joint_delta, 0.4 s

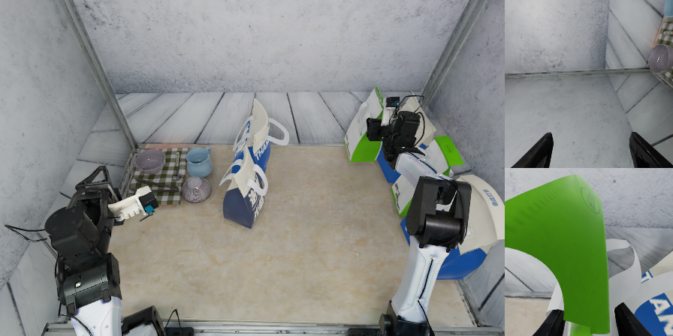R joints -9 123 97 11 -11 -3, 635 -384 239, 97 3 -24, 3 -100 0, 48. L joints 24 35 45 -14 15 92, 257 379 367, 98 17 -5, -5 0 -100, 70. Camera -142 41 870, 66 1 -75, 1 -100 -1

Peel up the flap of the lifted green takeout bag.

R500517498494485502455 L502499500524486489499
